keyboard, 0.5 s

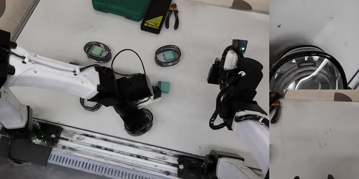R 287 571 371, 14 42 90, 99 0 -15, 28. L 9 669 198, 35 92 -15, 49 -32 -81, 78. Camera 698, 0 90 43, 100 0 0

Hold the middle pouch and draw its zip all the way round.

L> a16 r24 w36 k2 q13 j2 x11
